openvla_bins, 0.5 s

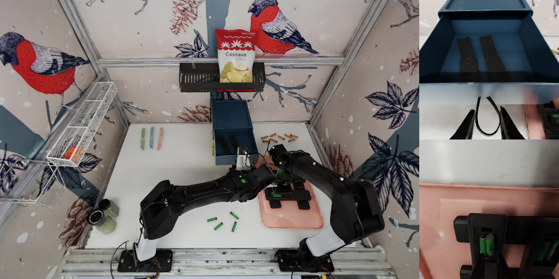R 295 226 858, 2 64 76, -2 -76 64, 16. L 122 108 805, -3 -34 94, 100 -2 3, 28. Camera 880, -1 -64 -77

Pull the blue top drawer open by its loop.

128 128 128 128 128 128 40 128 128 128 128 128 128 34
